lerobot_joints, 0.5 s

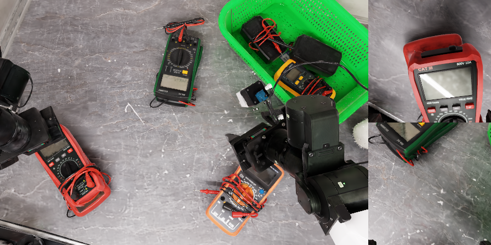R joints 28 89 64 -27 -12 -14, 347 -77 154, 44 48 -76, 73 -68 -1, 79. L joints 2 75 61 -75 -2 -40, 212 317 135, 3 3 -100, 68 -73 0, 86. Camera 153 3 750, 28 7 -96, 25 -97 0
{"right_j1.pos": 28.3, "right_j2.pos": 88.6, "right_j3.pos": 64.3, "right_j4.pos": -26.6, "right_j5.pos": -12.0, "right_j6.pos": -14.4, "right_grip.pos": 89, "left_j1.pos": 2.3, "left_j2.pos": 75.0, "left_j3.pos": 61.5, "left_j4.pos": -75.1, "left_j5.pos": -1.7, "left_j6.pos": -40.5, "left_grip.pos": 97}

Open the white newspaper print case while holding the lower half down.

{"right_j1.pos": 28.3, "right_j2.pos": 88.6, "right_j3.pos": 64.3, "right_j4.pos": -26.6, "right_j5.pos": -12.0, "right_j6.pos": -14.4, "right_grip.pos": 88, "left_j1.pos": 16.2, "left_j2.pos": 83.2, "left_j3.pos": 69.8, "left_j4.pos": -76.0, "left_j5.pos": -0.6, "left_j6.pos": -10.6, "left_grip.pos": 94}
